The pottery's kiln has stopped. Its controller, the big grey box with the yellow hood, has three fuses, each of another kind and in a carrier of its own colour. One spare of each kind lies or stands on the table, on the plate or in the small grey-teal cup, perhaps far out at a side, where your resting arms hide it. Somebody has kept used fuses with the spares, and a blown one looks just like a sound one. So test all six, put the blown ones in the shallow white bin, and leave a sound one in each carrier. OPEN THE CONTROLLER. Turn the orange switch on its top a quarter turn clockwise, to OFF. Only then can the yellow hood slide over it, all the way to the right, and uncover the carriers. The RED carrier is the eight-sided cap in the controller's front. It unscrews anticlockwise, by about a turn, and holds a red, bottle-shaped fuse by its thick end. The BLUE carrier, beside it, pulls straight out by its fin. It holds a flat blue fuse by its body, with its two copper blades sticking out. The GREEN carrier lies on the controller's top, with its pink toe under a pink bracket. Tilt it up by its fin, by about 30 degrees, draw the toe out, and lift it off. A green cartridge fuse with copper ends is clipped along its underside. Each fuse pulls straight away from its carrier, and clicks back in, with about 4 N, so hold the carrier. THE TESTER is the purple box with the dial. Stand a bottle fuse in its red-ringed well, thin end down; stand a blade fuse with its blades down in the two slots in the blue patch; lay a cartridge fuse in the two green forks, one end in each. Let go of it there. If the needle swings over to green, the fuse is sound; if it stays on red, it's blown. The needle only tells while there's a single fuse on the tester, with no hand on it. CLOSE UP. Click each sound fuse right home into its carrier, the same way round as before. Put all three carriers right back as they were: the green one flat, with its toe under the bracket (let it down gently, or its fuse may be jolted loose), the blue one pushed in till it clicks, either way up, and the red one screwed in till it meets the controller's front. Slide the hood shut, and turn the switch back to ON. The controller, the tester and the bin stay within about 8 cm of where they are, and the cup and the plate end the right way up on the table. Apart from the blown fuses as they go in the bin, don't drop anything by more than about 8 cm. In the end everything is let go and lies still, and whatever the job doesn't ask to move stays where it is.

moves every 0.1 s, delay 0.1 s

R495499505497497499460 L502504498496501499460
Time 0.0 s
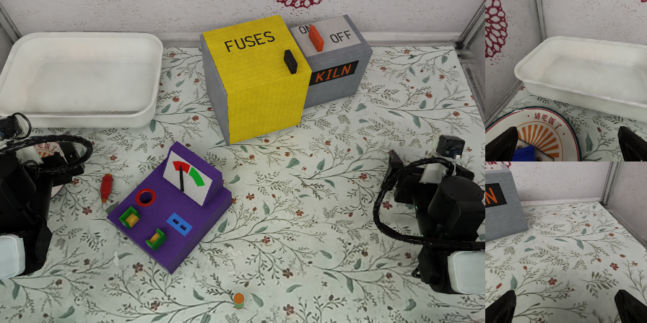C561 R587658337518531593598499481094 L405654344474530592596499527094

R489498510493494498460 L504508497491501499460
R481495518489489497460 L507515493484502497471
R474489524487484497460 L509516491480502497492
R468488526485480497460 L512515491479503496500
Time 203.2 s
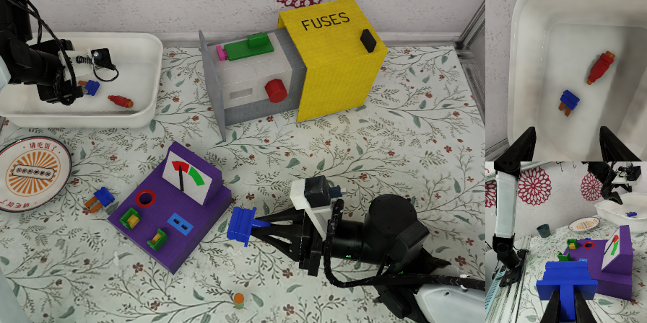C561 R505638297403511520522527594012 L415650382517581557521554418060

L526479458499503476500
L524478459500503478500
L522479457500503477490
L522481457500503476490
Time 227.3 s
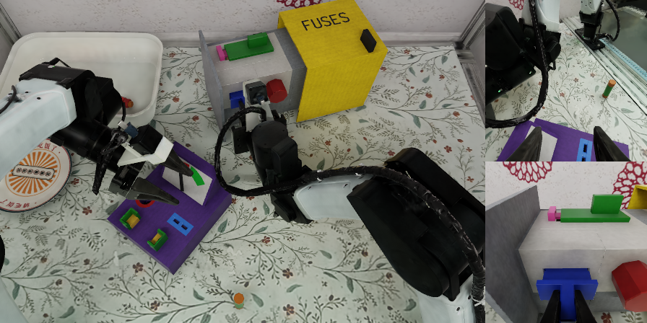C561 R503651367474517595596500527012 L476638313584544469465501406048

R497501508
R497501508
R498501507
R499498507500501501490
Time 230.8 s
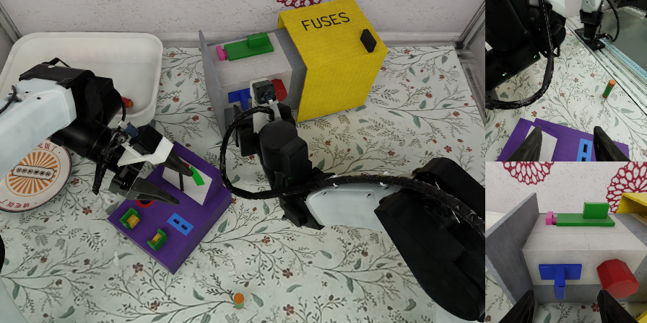C561 R507646362475521595597499525060 L476638313584544469465501406048

R524494495475504490500
R512483506478502493500
R503476513481500496500
R497482518486498498500
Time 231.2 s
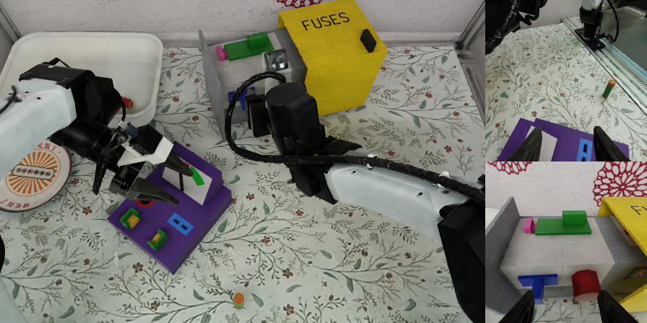C561 R513636366482536591598497521060 L476638313584544469465501406048

R494491521489496499500
R493509520490496499500
R495523522490496497500
R496523521492496497500
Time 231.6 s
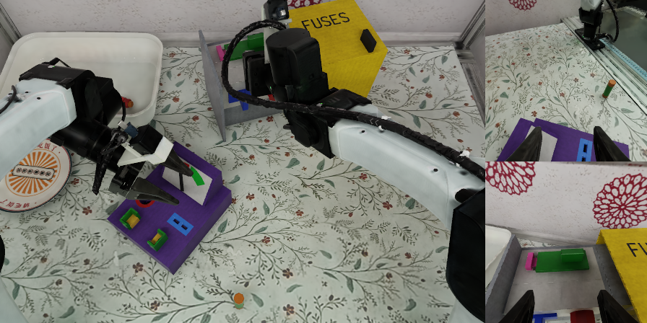C561 R512626376479538590597500522060 L476638313584544469465501406048

R496515520495496498500
R496510517497496498500
R496507510497497498500
R497509507497497498500
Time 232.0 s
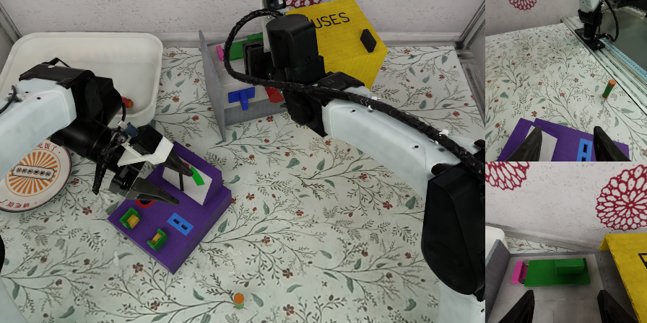C561 R511629385478541589597500524060 L476638313584544469465501406048

R498510505497498498500
R499511505497498498500
R499512506497498498500
R499511505498498498500
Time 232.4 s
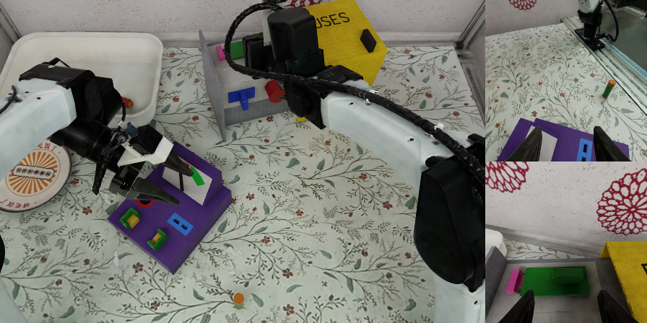C561 R511629388477540588597500525060 L476638313584544469465501406048

R499511505498498498500
R499510505498498498500
R498508503
R497507500
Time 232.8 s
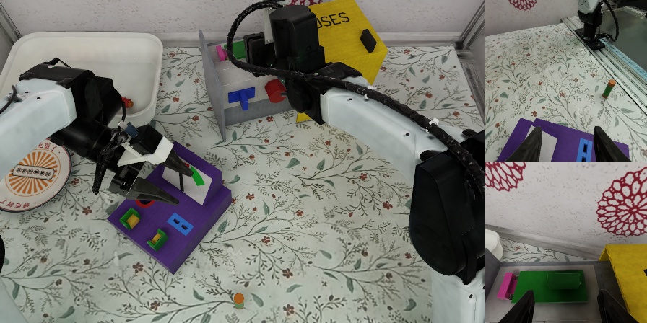C561 R512630390476541588597499526060 L476638313584544469465501406048

R497507498
R497507497
R497507497
R497508497
R497507497
R498507498
R498505498
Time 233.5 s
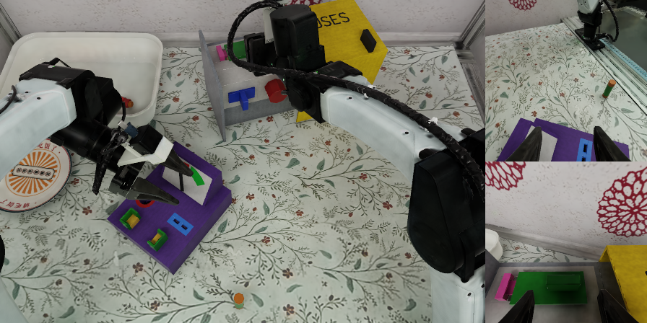C561 R512631391476541588596499527060 L476638313584544469465501406048

R498503498
R498501499
hold
hold
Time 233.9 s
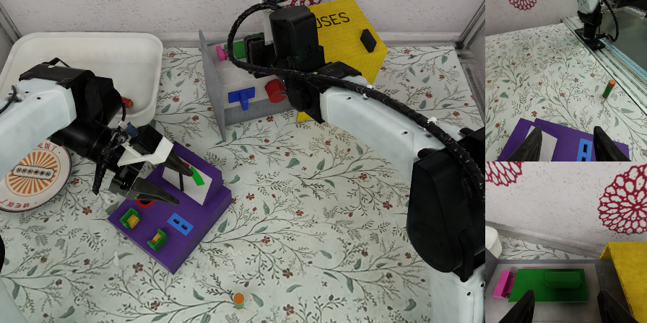C561 R512632391476542587596499527060 L476638313584544469465501406048

R498503504
R497506507
R494511513
R493514516
R493512515501500500494
R494509513501499501494
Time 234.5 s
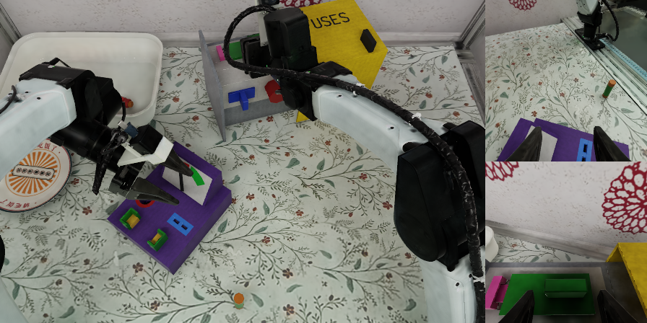C561 R510637394476544587596499527059 L476638313584544469465501406048

R496501508
R497496505
R499497502
R499497502
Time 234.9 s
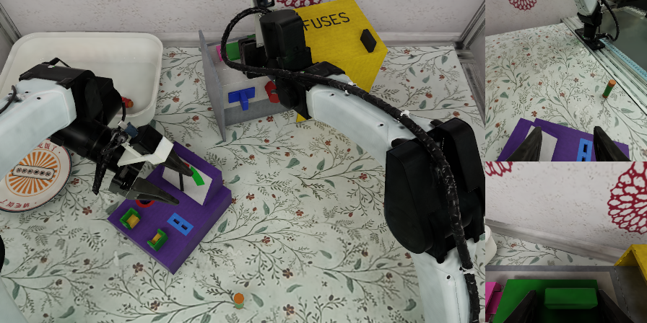C561 R509639396475544587596499528054 L476638313584544469465501406048

R499497502
R500496502
R499497502501500500460
R499497503501500500460
R498498502501500501462
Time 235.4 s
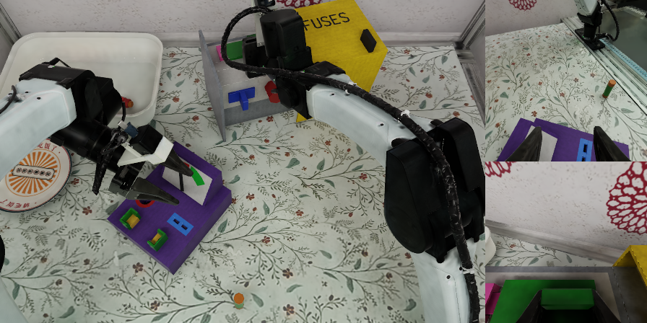C561 R509639397476544587596499528039 L476638313584544469465501406048

R499497501501500501461
R497495500502500497461
R495492498504500493490
R495488499505500487490
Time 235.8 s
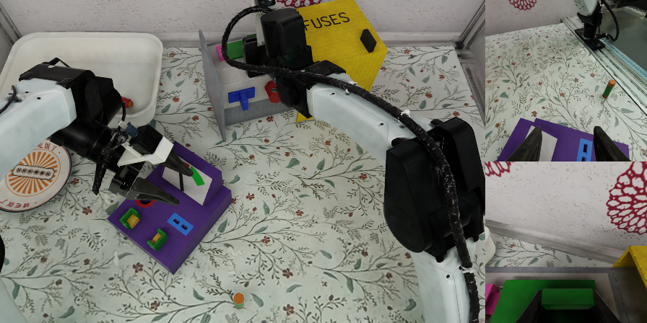C561 R509639397476544587596498528040 L476638313584544469465501406048

R495484499507500482490
R494482498508500479490
R494482498509500478490
R494482498509501478490
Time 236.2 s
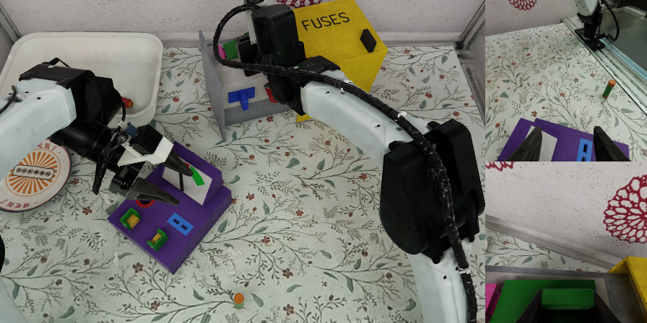C561 R508635396482543588594483528040 L476638313584544469465501406048

R493482498509501479490
R492482498508500480490
R492483498508500481490
R497484499507501484490
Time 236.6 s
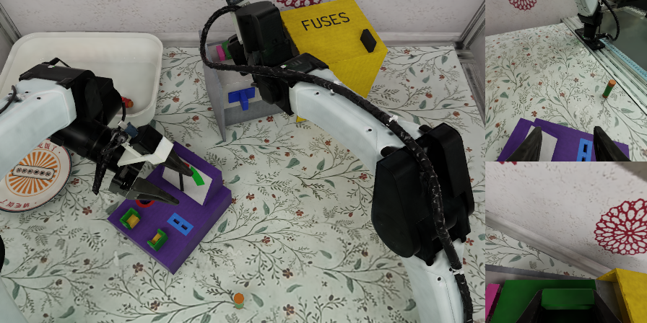C561 R506631396491541591589462526040 L476638313584544469465501406048

R502485501506501487490
R508485502503501492490
R513483503502502495490
R514476502501502499490
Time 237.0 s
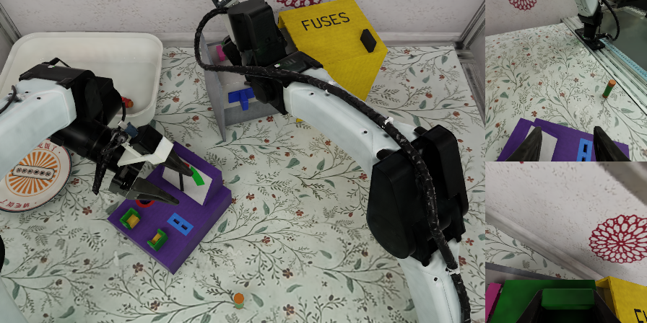C561 R505629396493539592583451527040 L476638313584544469465501406048

R515470501500503501490
R516462497498502506490 L501500502500495500492
R514457491497500510490 L503499504501490500492
R516459478493499516490 L506495506502484499495
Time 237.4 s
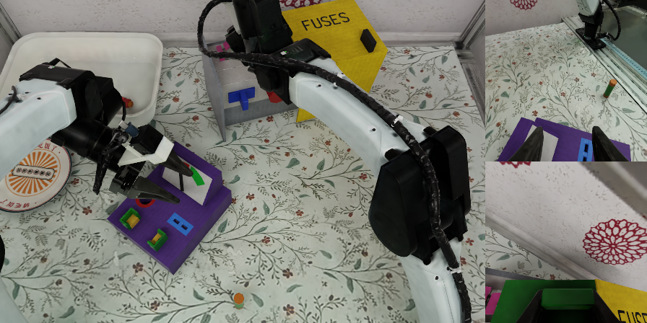C561 R507624397493540591583451528040 L476639314585544470466501406043

R519457466490498520490 L510488511504479498500
R522450456489497523490 L513482515506476496500
R523450451488497525490 L516480518505474494500
R517462461491498520490 L515483517504480494500
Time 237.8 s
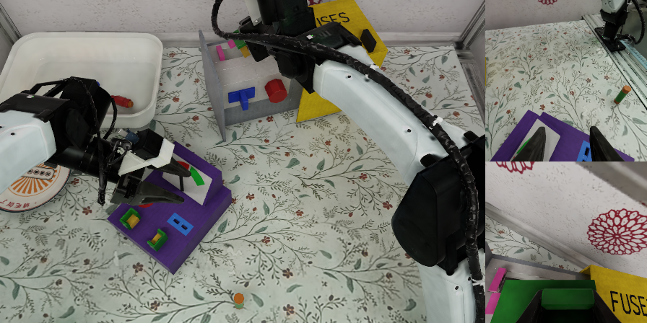C561 R512617389484548586588467535039 L476638314588545489486503401041

R516474461489498519490 L517481518504480494500
R515484459486497519490 L516480520505478495500
R513491465487497515490 L513484515505482496500
R516483461488498517490 L514479516506479495500
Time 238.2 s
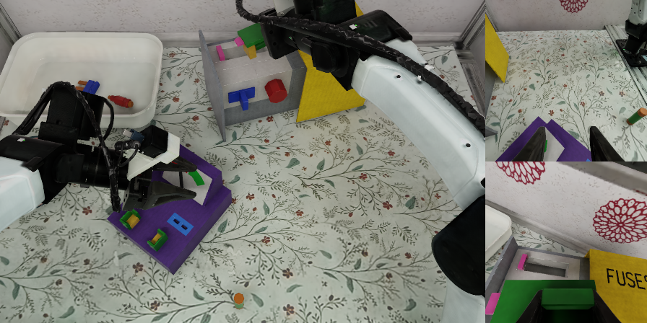C561 R516612380473554580591487539040 L480635314591541505505502400041

R516477457488497519490 L515477518507476495500
R513480462490498516490 L512482514506480496500
R514477460489498517490 L513476515507477494500
R514480456487497519490 L515473517508474493500
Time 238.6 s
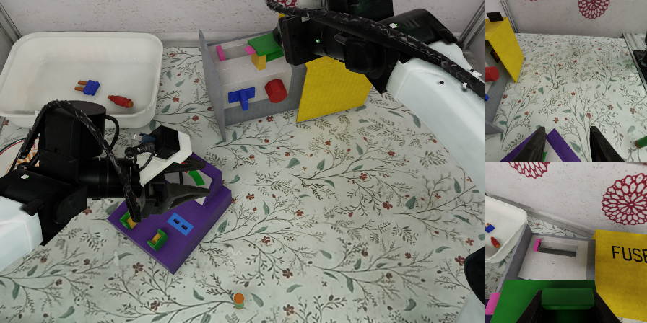C561 R521609371464558573591504542040 L485632315590539520521503402041

R517486448484496521490 L520470511508471491500
R519485444482496523490 L523462510510469489500
R516483445483495523490 L524457510510467486500
R513484446483495523490 L523454509510466485500
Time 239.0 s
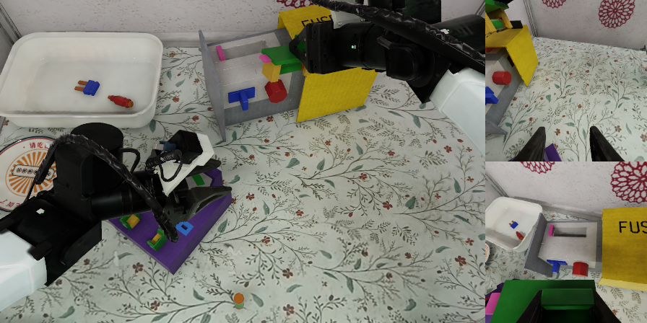C561 R527607360452560563587526542040 L493628312586535538539505408041

R507488456487495518490 L514460511509471486500
R506491458487496517490 L511460508508473485500
R506492458487496516490 L512457505508473483500
R508492458487496516490 L517455499508476482500
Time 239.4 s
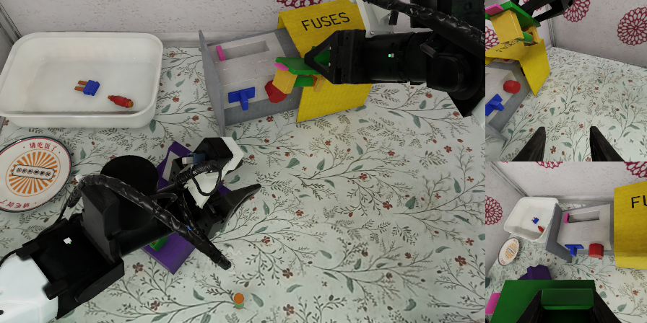C561 R530605350440558554580546540040 L502623310578528555556505418041

R510489457488496517490 L520453495508477480500
R509488456488496517490 L520451497507476479500
R508490456488495517490 L519450496507476478500
R508490454487495518490 L520450493506476477500
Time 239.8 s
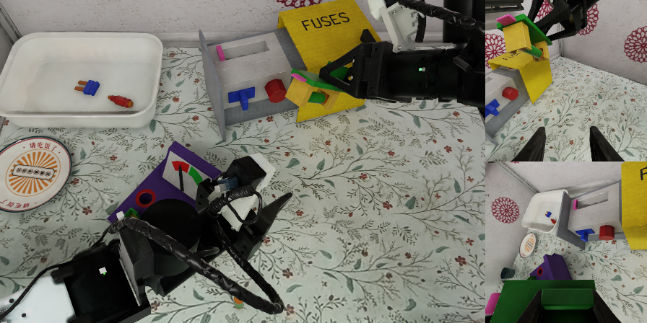C561 R534604341431554548572560535040 L512618303573520566567503425041

R508491452486495519490 L519451492505476475500
R507492456487495517490 L514456494503478477500
R507491452486494518490 L513459495502477476500
R506492451485494519490 L512461496501476476500
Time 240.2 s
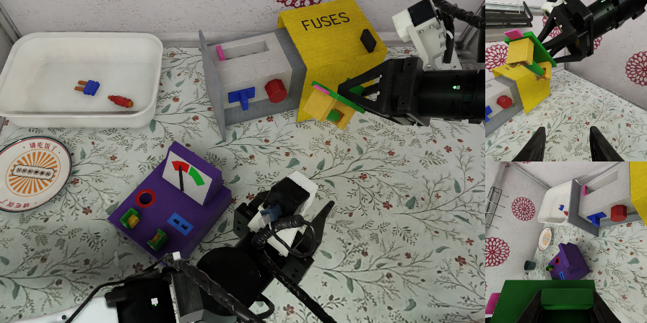C561 R538603332422548541561574529040 L523612297565510575576497435041

R505494455486495517490 L508466497501478478500
R504494458487495516490 L504471498501481481500
R503494462489495514490 L499473502500482482500
R503495464490496513490 L500475502500484483500
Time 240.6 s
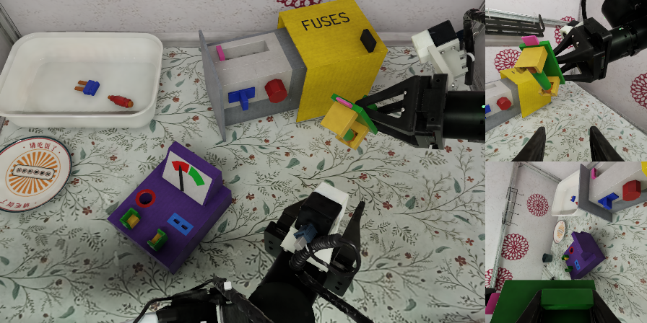C561 R541602323416541535550584522040 L530607295554503584584489447041

R502496467492496511490 L500477501500486484500
R501495469493496510490 L499481499500488486500
R499495475495496508490 L496483499500491488500
R499496477496497507490 L497483500500492489500
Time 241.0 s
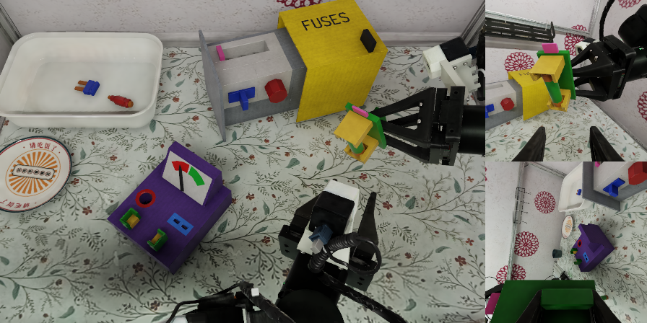C561 R543602318412536532543589516040 L533605295546500589588483455041

R500497477496498507490 L499484499500492489500
R503497477496498507490 L502484499500492489500
R503496477497498507490 L503486498500493489500
R502496479497498507490 L501486498500493490500
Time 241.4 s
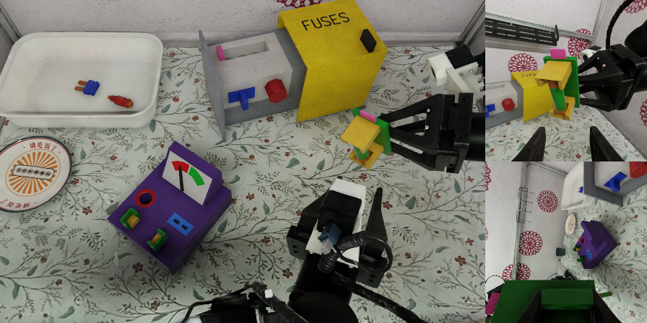C561 R545602316411534531540591514040 L534604296542498591589481459041

R499496481497498506490 L498486498500494490500
R497496482498498505490 L496486498500495491500
R496496483498498505490 L494487498500496492500
R496496484498498505490 L495488497500497492500
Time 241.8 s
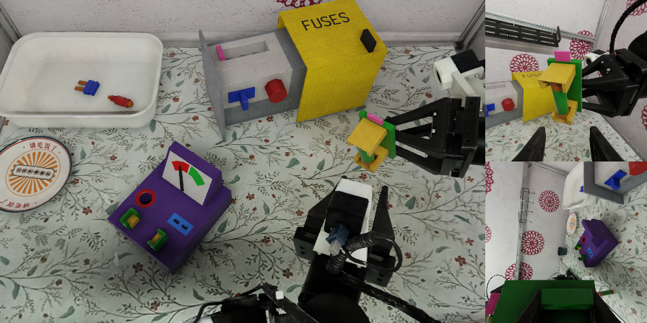C561 R546603314411533531538591513040 L536604296539498592590479461041

R496496485498498505490 L495488497500497492500
R497496485498498504490 L495488497500497492500
R497496487499498504490 L496489498500497493500
R498497492 L497491499500498495500
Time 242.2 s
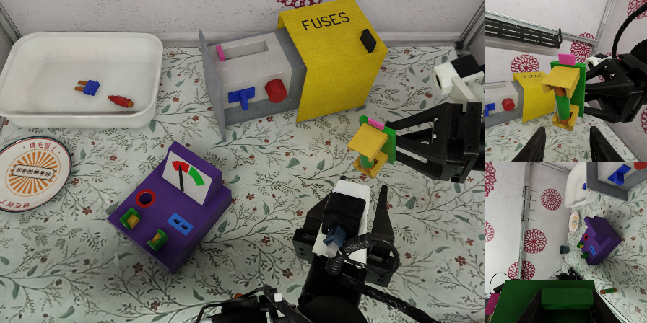C561 R545602312410531530536592513040 L535602296538496592590476462041

R499500496 L498495500500499497500
hold
hold
hold
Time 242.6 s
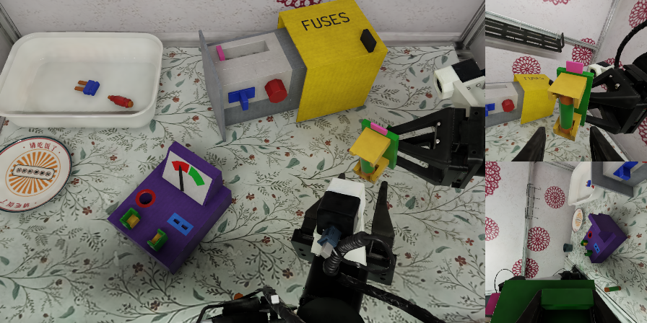C561 R545601310409529528534593513040 L535600296536495593589473464041

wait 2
L501501505501499501500
L502501511
L504500518502498502500
L507500523503498503500
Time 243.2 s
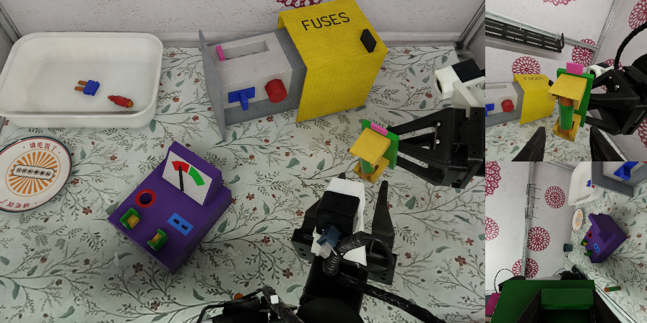C561 R545601310409529528534593513040 L535600296536494593589472464041

L508500525503498503489
L508500522503500503489
L507500513502501503494
L506500508502502503500
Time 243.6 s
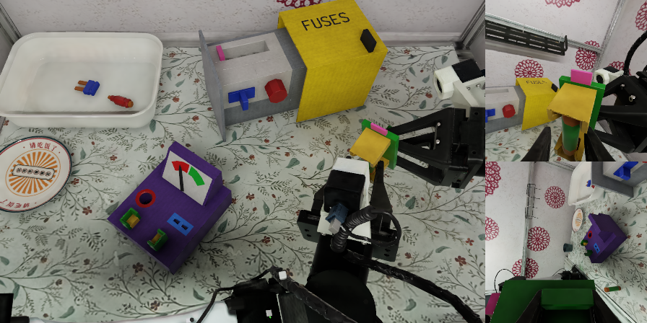C561 R545601310409529528534593513040 L536600302533493594590473466031

L505500505502501502500
L504501505
L504502505
L503501505
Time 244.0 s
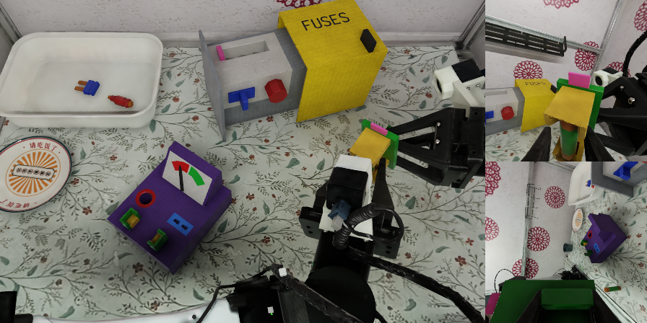C561 R545601310409529528534593513040 L537600303533493594590474466031

L503501505500501502469
L501500504500501501469
L501500502500501501485
L500502501500500501485
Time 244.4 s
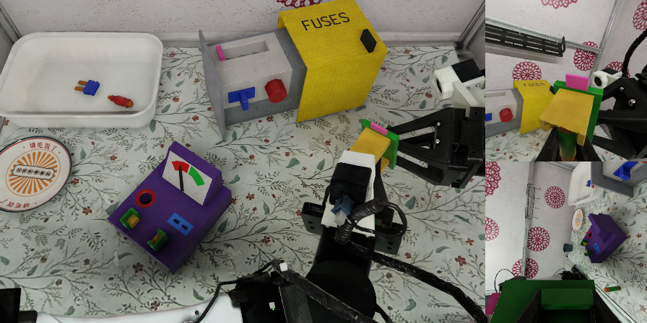C561 R545601310409529528534593513040 L537600304534492594590475465016

R501499503501501499490 L500504499500500502485
R503499506501502498490 L500505496
R505498508502502498490 L500507496499499503490
R507498510502503498490 L499508496499499503490
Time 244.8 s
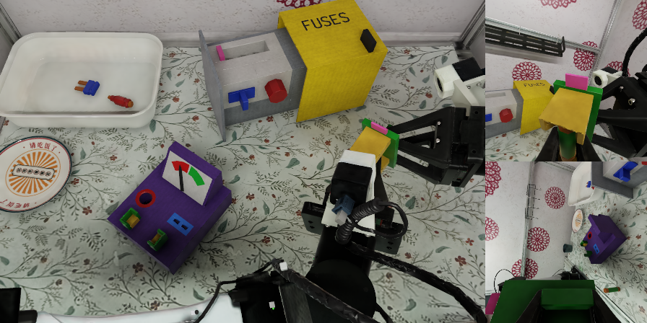C561 R545601311409529529534593514040 L537600304534492594590476465016

R508496511502502498490 L499507495
R509494512503502498490 L499506495
R511493513503502498490 L499505495
R511493513503503498490 L498505496
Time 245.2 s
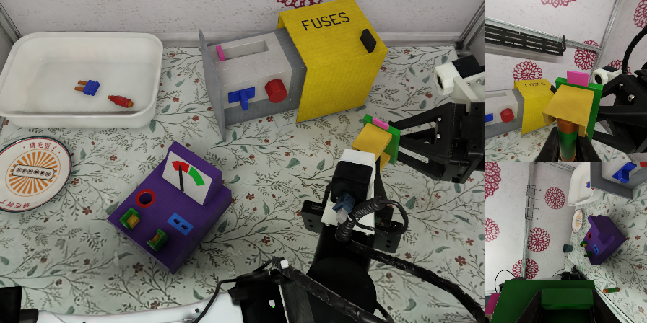C561 R546601313409529529533593514040 L537600304534493594591477465016

R508494509502502498490 L498504495
R505493505500500499490 L498503498
R505492504 L498501500500499500490
R505492503499498499490 L498499502500500499490
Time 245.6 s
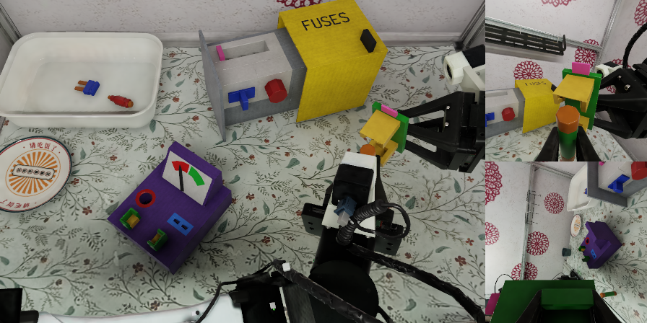C561 R549601316409529531534593514040 L537601304534493594591477466016

R503493500498498500490 L499498503
R501494497 L499498502
R499495495 L500498501
R499494495 L500498501
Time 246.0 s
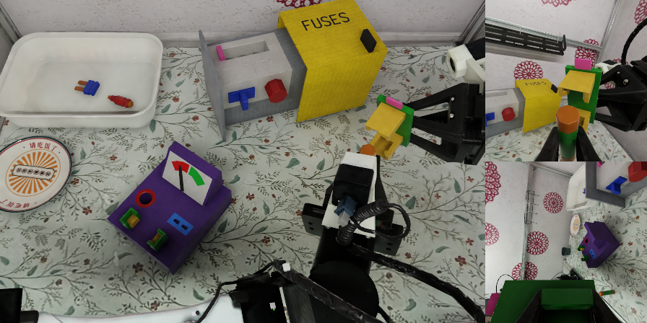C561 R550600318409530529535593513040 L537601304534493594591477466016

R499494497 L500498501
R499493497 L500498501
R499494498 L500498501
R499496499 L500498501
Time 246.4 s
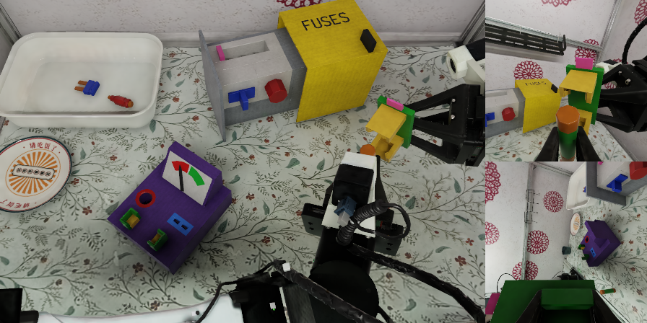C561 R550600317409530529535593513040 L537601304534493594591477466016

R500498499 L500498501
R500498499 L500498501
L500498501
L500498501
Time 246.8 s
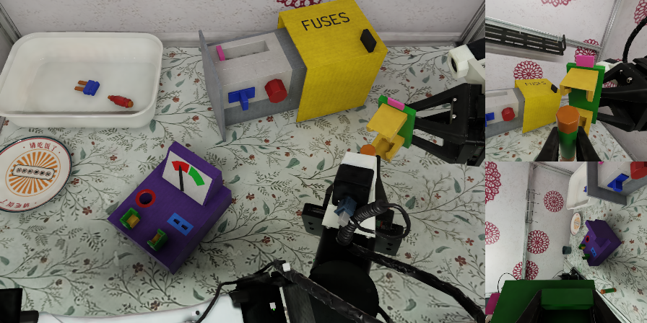C561 R550599317409530529535593512040 L537601304534493594591477465016

L499498501
L499498501
L499498501
L499498501
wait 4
L494505500496499498490
L489511500491499496490
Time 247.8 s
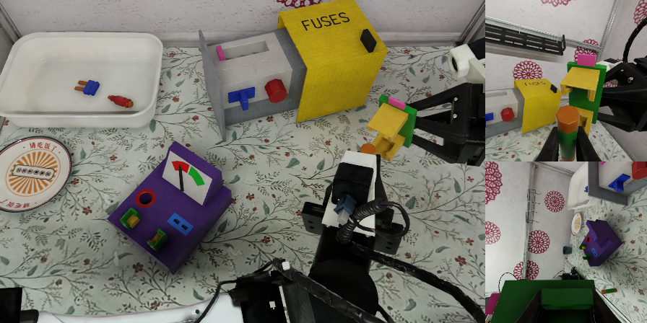C561 R550599317409530529534593513040 L537601304534493594591477465016

L479520500485497495490
L470527501480495494490
L462532501477493494490
L459538500475492494490
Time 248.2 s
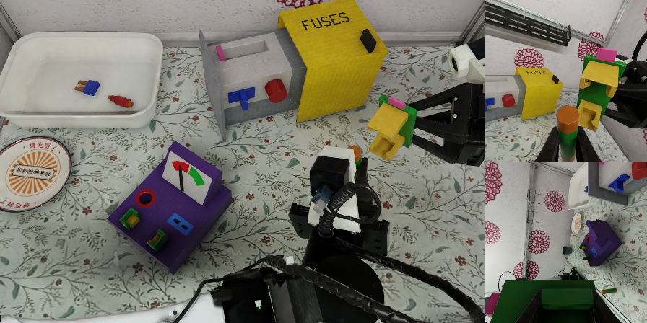C561 R550599317409530529534593513040 L533603304534504594589466469015

L458539499474491495490
L458538498474492495490
L458533497474493494490
L459526496474493492490
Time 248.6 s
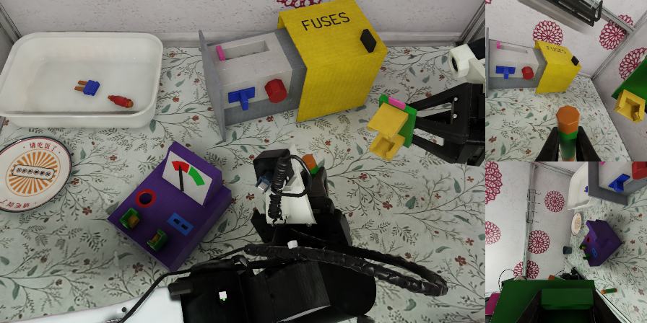C561 R550599317409530529534593513040 L522612303529525592587454485015

L460521494474493490490
L462520493474494490490
L462522493474494491490
L462523493474495492490
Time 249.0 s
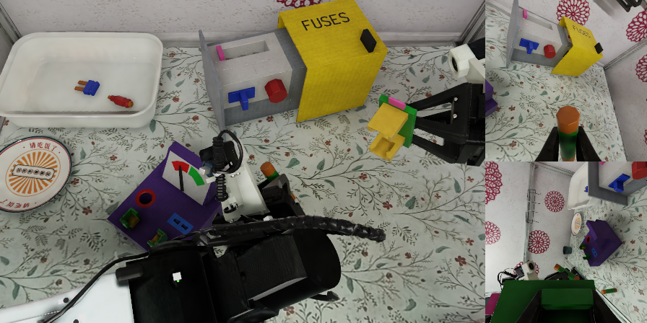C561 R550599317409530529534593513040 L511616303528545585582443504015

L461525493474496493490
L460527493474497493490
L459532492473497494490
L460534491473497495490
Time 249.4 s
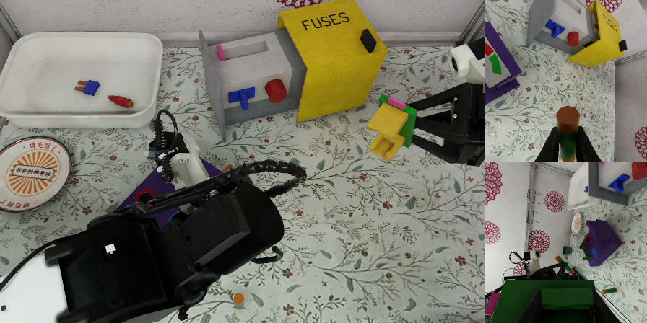C561 R550599317409530529534593513040 L499619303529562573574437523015

L462536491473498495490
L462537490472498495490
L474529490479500498490
L475528489480501498490
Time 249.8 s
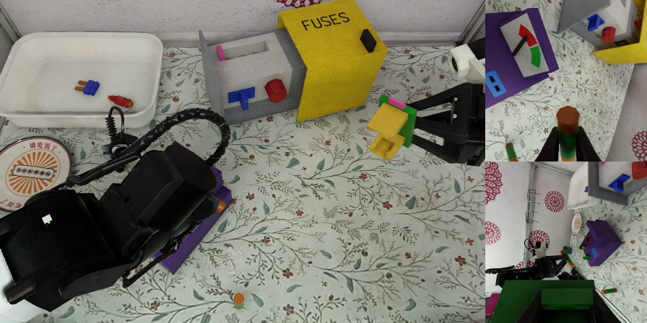C561 R550599317409530529534593513040 L486626304531576557567440544015

L473530490480501498490
L473528492483500499490
L471529491482501499490
L471530490481503499490
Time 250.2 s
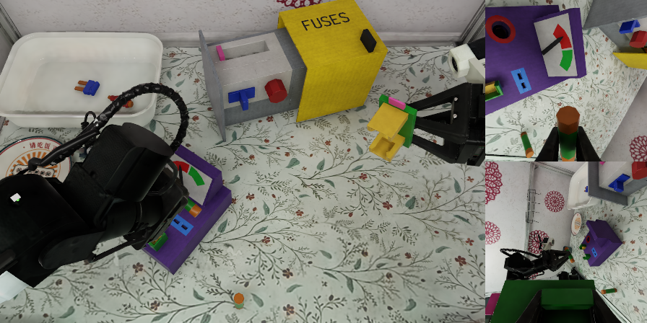C561 R550599317409530529534593513040 L477631304533584544562446557015

L473528491483502500490
L472529489483502500490
L472531488482502499490
L473530490483501500490
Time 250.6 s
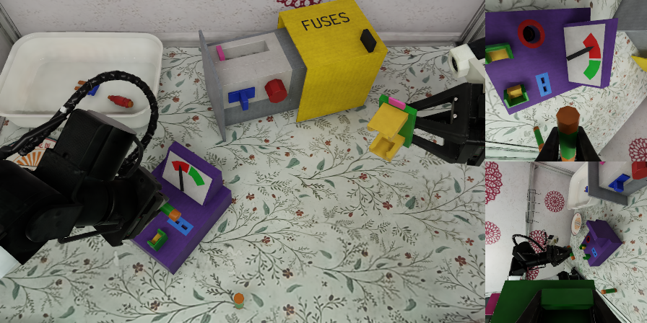C561 R550599317409530529534593513040 L468637304535588532558453566015

L475530490483500501490
L480528489485501501490
L484524489487501501490
L490519489491502502490
